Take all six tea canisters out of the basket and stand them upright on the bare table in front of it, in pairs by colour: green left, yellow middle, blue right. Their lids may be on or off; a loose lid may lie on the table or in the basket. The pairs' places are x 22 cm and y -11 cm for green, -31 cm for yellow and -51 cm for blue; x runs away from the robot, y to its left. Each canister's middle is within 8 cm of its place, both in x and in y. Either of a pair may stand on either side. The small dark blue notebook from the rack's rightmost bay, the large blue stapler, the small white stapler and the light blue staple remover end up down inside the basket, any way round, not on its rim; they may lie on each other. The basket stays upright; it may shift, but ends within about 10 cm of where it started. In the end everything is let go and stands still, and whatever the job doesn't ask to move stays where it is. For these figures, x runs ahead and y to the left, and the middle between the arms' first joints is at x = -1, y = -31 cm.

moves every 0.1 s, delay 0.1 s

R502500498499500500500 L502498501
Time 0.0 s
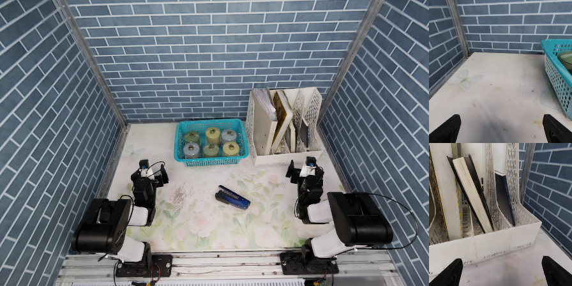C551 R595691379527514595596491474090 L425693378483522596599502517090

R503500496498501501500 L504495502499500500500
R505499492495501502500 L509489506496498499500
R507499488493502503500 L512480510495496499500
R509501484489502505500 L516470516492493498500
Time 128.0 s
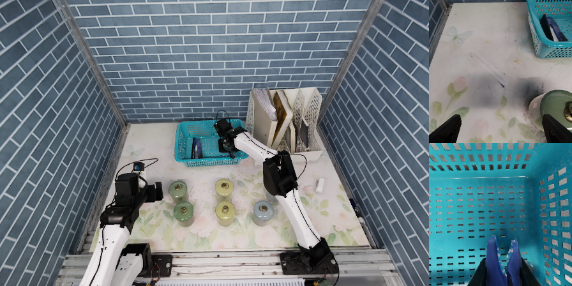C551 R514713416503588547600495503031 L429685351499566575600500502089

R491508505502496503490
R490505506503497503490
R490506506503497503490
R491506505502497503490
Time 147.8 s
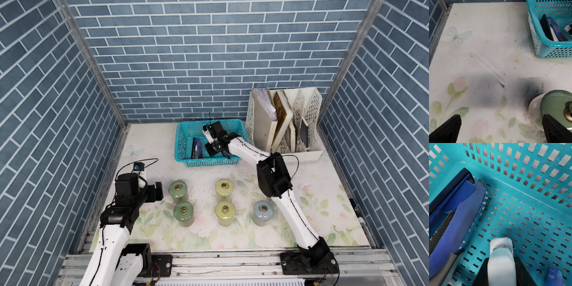C551 R491715419468581549583499556025 L429685351499566575600500502089

R502500507
R502497507
R502496508
R502496507
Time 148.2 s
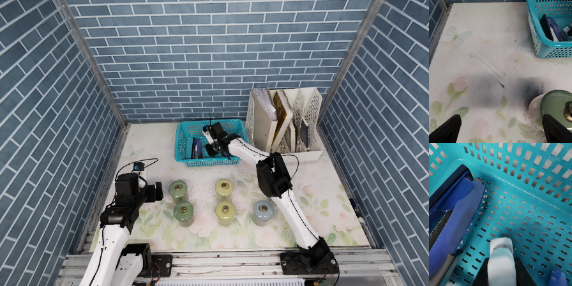C551 R491716419468581550583499556025 L429685351499566575600500502089

R502496506
R501497505
R500498502
R499498500
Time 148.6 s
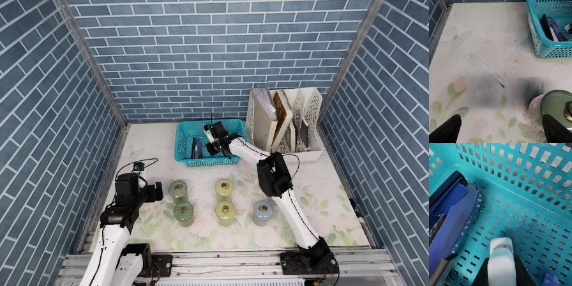C551 R492715421468580551584499555025 L429685351499566575600500502089

R498499499
hold
hold
R500499500500500500530
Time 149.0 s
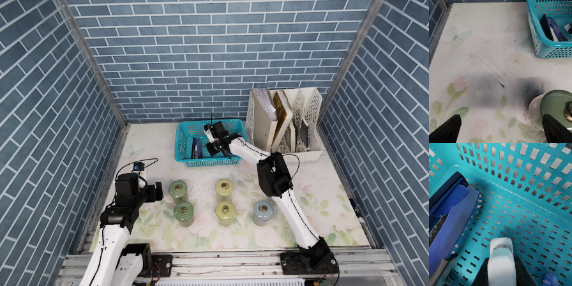C551 R492715421467579551583499555025 L429685351499566575600500502089

R500500500500500500530
R500500500500500500522
hold
hold
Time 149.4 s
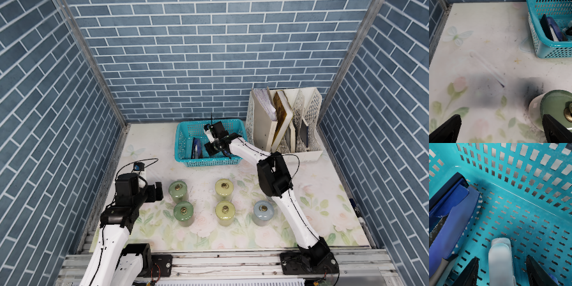C551 R492715421467579551583499555054 L429685351499566575600500502089

hold
R501495499
R501490498
R503478496
R504466494
R505450484502500500500
R504431476506501502500
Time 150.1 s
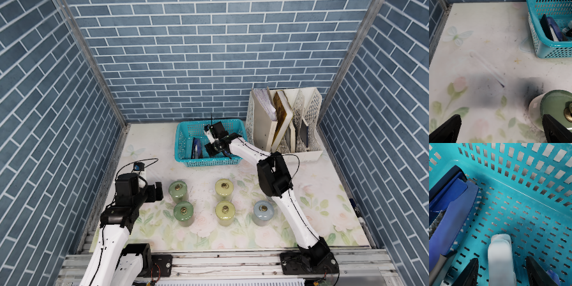C551 R493716419469581549583499555054 L429685351499566575600500502089

R512417468510503504486
R507431476510503504486
R509435476511504505492
R518443476513506504500
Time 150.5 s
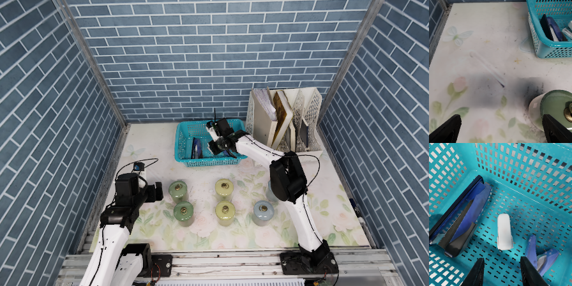C551 R496697411467578554583497555041 L429685351499566575600500502089

R532448465512508503500
R539440464516509504500
R541432469520510506500
R540439476520510505500
